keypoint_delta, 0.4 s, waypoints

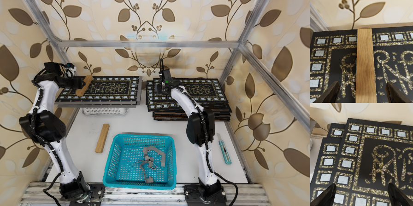R 55 615 628, -9 72 68, 99 0 13, 79. L -502 559 627, 5 70 71, 100 0 -8, 68. Camera 798, 0 77 64, 100 1 0

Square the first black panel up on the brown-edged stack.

R506542507495500500504500502 L499504500507503496498505497
